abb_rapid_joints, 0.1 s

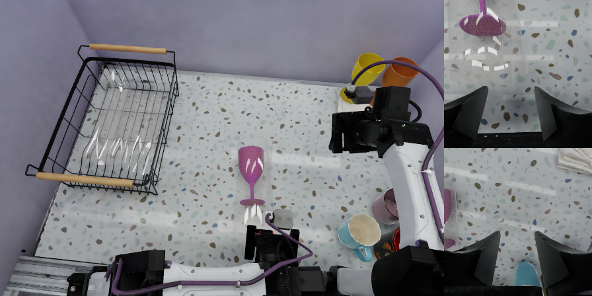R joints -9 87 80 -51 -9 -12, 358 -332 181, 53 8 -84, 12 -99 -3, 56. L joints -88 123 98 -54 -49 -79, 122 -135 76, 75 -9 -65, -9 -100 4, 72. Camera 5 -14 867, 44 1 -90, 1 -100 0
T_ROB_R: MoveAbsJ [-8.6,87.5,80.3,-51.0,-9.4,-11.9], vmax, fine, tool0;
T_ROB_R: g_MoveTo 55.8;
T_ROB_L: MoveAbsJ [-88.4,122.7,97.6,-54.3,-48.9,-79.4], vmax, fine, tool0;
T_ROB_L: g_MoveTo 71.8;

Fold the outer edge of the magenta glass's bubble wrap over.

T_ROB_R: MoveAbsJ [-8.6,87.2,80.2,-50.6,-8.0,-11.6], vmax, fine, tool0;
T_ROB_L: MoveAbsJ [-89.2,125.5,98.8,-60.0,-52.2,-84.7], vmax, fine, tool0;
T_ROB_L: g_MoveTo 72.2;
